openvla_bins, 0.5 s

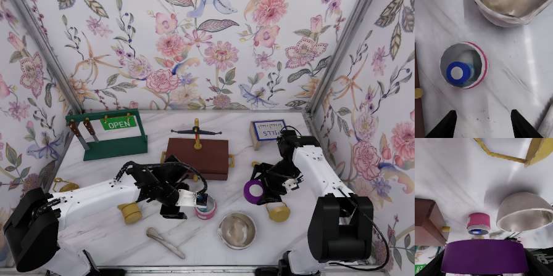R 162 175 806, -50 61 61, 14 76 -64, 79. L -72 231 813, 41 53 74, -13 84 -53, 62. Camera 865, 0 -64 -77

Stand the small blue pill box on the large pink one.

128 129 128 128 128 128 205 148 117 140 129 118 198 135
